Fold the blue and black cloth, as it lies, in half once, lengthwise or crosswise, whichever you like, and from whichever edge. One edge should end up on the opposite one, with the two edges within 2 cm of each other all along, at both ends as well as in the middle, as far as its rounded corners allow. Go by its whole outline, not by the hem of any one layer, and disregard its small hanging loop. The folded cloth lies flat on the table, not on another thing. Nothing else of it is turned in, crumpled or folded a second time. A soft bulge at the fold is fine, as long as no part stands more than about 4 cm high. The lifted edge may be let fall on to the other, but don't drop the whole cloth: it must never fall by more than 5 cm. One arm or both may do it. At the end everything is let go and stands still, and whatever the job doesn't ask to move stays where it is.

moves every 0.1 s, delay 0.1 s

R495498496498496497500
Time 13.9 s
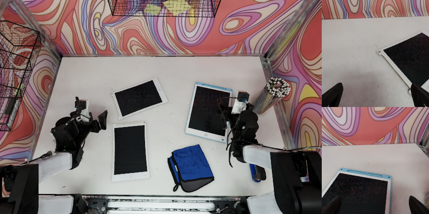C565 R577675337504535593600504494091 L424678325519538590598496480091

R491495491495492494500
R483490483492485489491
R475484477490479485491
R466487468486472480486
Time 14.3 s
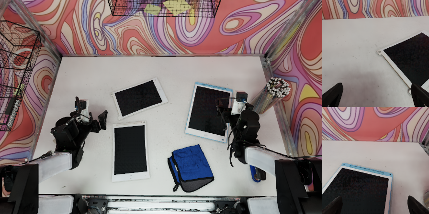C565 R575673335501540592600498500086 L424678325519538590598496480091

R458494462481467477491
R450500454478462474486
R446503448476460471490
R444511440473458469484
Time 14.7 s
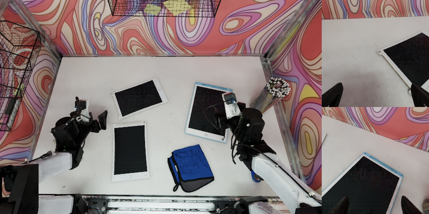C565 R560665327482556581591477536066 L424678325519538590598496480091

R445516435471457467489
R451521433471457466484
R457524432472457465489
R466532437473459465485
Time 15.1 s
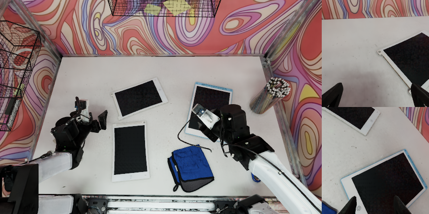C565 R537666313471579554556468577045 L424678325519538590598496480091

R473535442473461465490
R482536451476463467489
R487533459479465469494
R494531467482468473500
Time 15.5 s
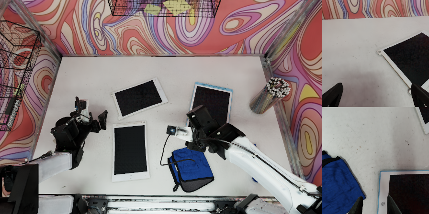C565 R524676302482595525517478596032 L424678325519538590598496480091

R498529473483471476500
R503523481486476480500
R505519485488479484500
R506509489492485489500
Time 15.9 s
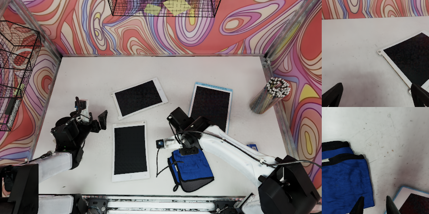C565 R519687297498600507488493599031 L424678325519538590598496480091

R506502490495491493500
R506498492496494495500
R505497493497496496500
R504497494497497497500
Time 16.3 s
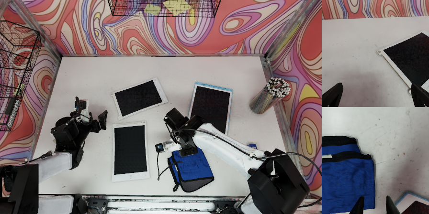C565 R519689295503600504479497598031 L424678325519538590598496480091

R504498494497498497500
R503498494497498497500
R503500495498499498500
R502501497
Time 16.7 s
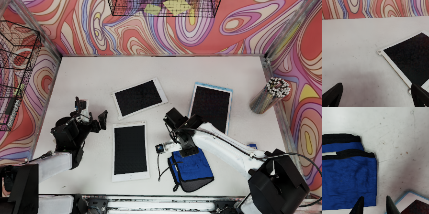C565 R519689294505600502477499597031 L424678325519538590598496480091

R502501499
hold
hold
hold
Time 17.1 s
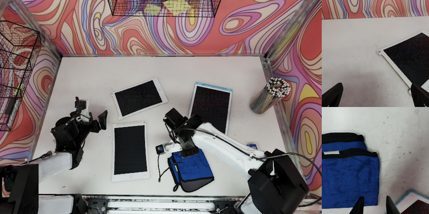C565 R519689294506600501477500597031 L424678325519538590598496480091

R501504500
R502507501
R503509501
R504512501
R503512501
R503512502
R503512503
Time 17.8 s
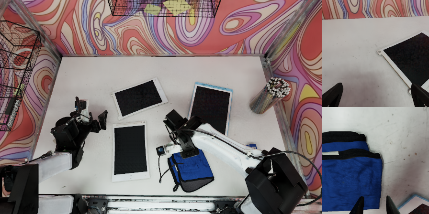C565 R520692293507600500476501597031 L424678325519538590598496480091

R504512503
R504512504
R503511504
R502511503
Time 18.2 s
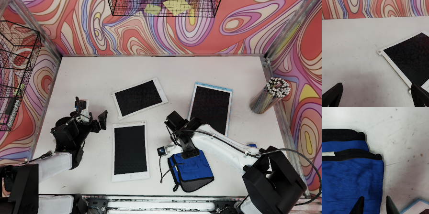C565 R521695293507600500476501597031 L424678325519538590598496480091

R502511503
R502512502
R502512503
R501512502
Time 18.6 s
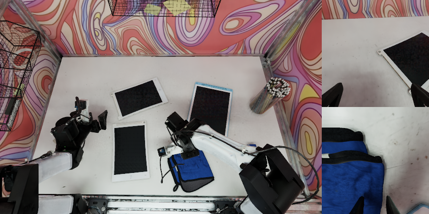C565 R521697293507600500476501597031 L424678325519538590598496480091

R501512503
R501512503
R501513502
R500500500500500500500
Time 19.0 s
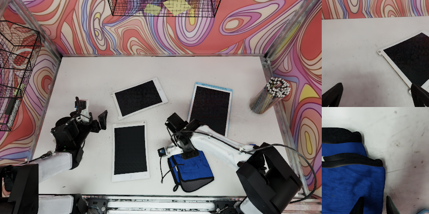C565 R521699293507600501476501597031 L424678325519538590598496480091

hold
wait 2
R499499502501500501469
R499498502501500501469
R500499500500500500487
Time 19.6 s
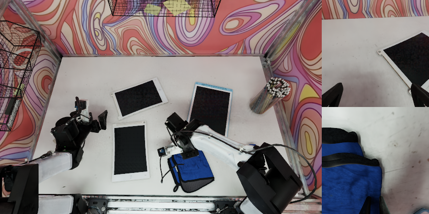C565 R520698294506600501476500597009 L424678325519538590598496480091

R501499499500500500492
R501499499500500500492
R501499499500500500492
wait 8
R502492497501499501492
R502484496503499501492
R504474492506498503492
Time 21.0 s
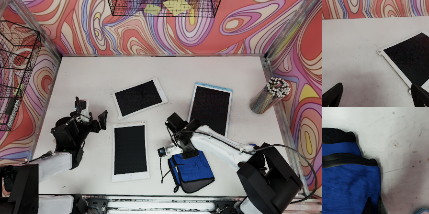C565 R521697293506600502475500597009 L424678325519538590598496480091

R505468490508497504492
R507464483509496504492
R509462479510495503492
R512464472511495503492
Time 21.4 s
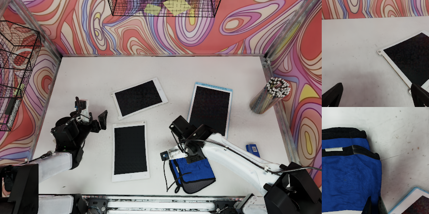C565 R523685288501599511472489595009 L424678325519538590598496480091

R515467467512495504492
R518478463512496504492
R520487462513497505492
R519502464513498505492
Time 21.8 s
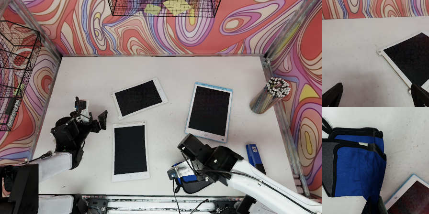C565 R527676275493597523464476590009 L424678325519538590598496480091

R517512466513499505492
R514522473513501505492
R510527479513502506492
R505526488513503508492
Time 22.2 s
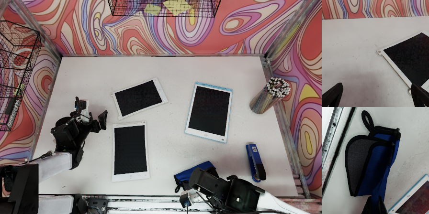C565 R534683260490594532456467583009 L424678325519538590598496480091

R499522494513504510492
R494514500512505511492
R491508502510505511492
R489501504507506510492
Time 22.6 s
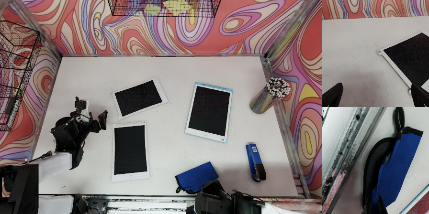C565 R537691256486590541454457578009 L424678325519538590598496480091

R488498505504506509492
R489496505503505508492
R489496505502504507492
R490496504502503506492
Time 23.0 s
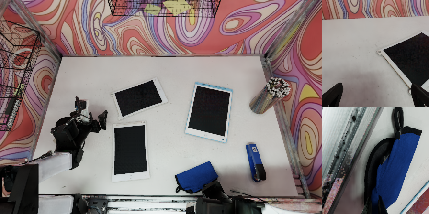C565 R537691256485589544457454578009 L424678325519538590598496480091

R490496504502503506492
R491496503502503505492
R494498502501502503492
R497499501
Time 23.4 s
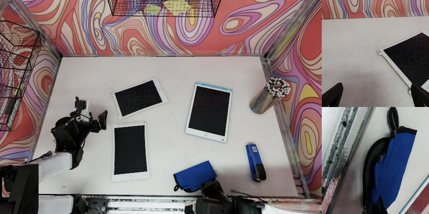C565 R535690257482587546461451578009 L424678325519538590598496480091

hold
hold
hold
hold
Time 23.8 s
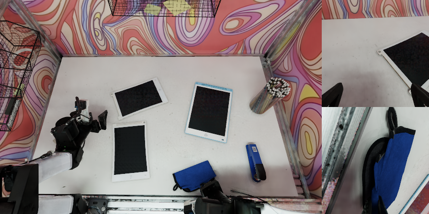C565 R535690257482587546462451578009 L424678325519538590598496480091

R500499500500500500514
R500498500500500500514
R499493500500500500518
R498488500500500500507
R493473503500500500510
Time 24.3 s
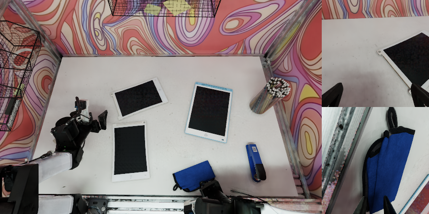C565 R535689257482587546462451578027 L424678325519538590598496480091

R488460506500500500507
R484451509500499499510
R486451511499498497507
R494469506499497495500
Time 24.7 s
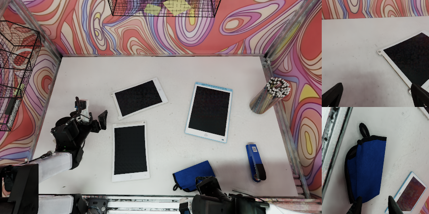C565 R528674261479585548466448578039 L424678325519538590598496480091

R501487501498496495500
R506501496497496494500
R506502495497497495500
R504501496497497497500
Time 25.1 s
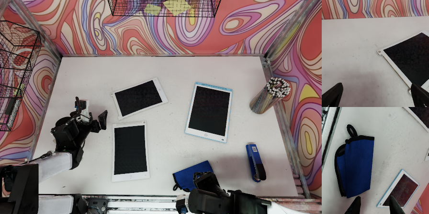C565 R528671262481586548464448578039 L424678325519538590598496480091

R503500496498498498500
R501499497
R500498498
R499498499
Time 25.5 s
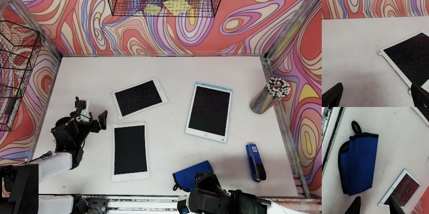C565 R529672261483587547462451578039 L424678325519538590598496480091

R498498499
hold
hold
hold
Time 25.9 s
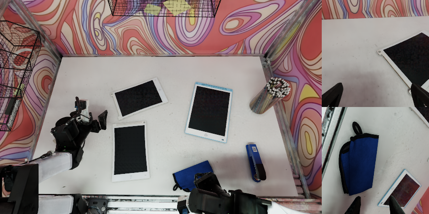C565 R529671261483587546461451578039 L424678325519538590598496480091

hold
hold
hold
hold
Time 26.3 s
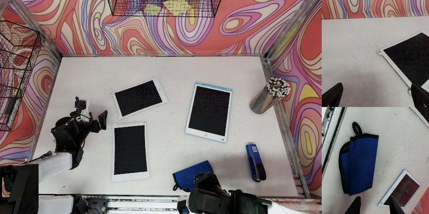C565 R529671261483587546461451578039 L424678325519538590598496480091

hold
hold
hold
hold
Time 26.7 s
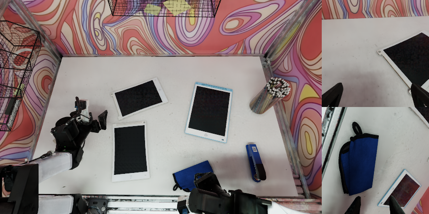C565 R529671261483587546461451578039 L424678325519538590598496480091

hold
hold
hold
hold
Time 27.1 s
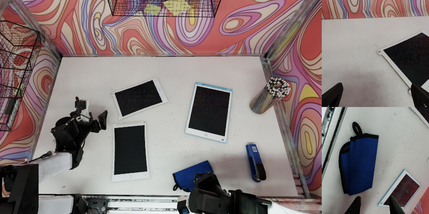C565 R529671261483587546461451578039 L424678325519538590598496480091

done
